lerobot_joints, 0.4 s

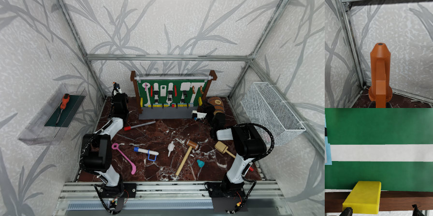R joints 4 107 43 68 -10 -89, 491 -230 188, 96 27 5, -5 -2 100, 59. L joints -3 95 63 29 -28 4, 510 353 280, 91 42 -8, 41 -91 -9, 7. Camera -116 67 883, 64 -1 -77, -1 -100 1
{"right_j1.pos": 4.4, "right_j2.pos": 107.3, "right_j3.pos": 42.7, "right_j4.pos": 68.2, "right_j5.pos": -10.0, "right_j6.pos": -89.2, "right_grip.pos": 64, "left_j1.pos": -2.7, "left_j2.pos": 95.3, "left_j3.pos": 62.6, "left_j4.pos": 29.3, "left_j5.pos": -28.3, "left_j6.pos": 3.8, "left_grip.pos": 7}

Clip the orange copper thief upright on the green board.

{"right_j1.pos": 4.7, "right_j2.pos": 109.4, "right_j3.pos": 43.5, "right_j4.pos": 66.4, "right_j5.pos": -10.2, "right_j6.pos": -89.6, "right_grip.pos": 65, "left_j1.pos": -3.4, "left_j2.pos": 91.7, "left_j3.pos": 67.9, "left_j4.pos": 25.6, "left_j5.pos": -29.3, "left_j6.pos": 4.5, "left_grip.pos": 0}
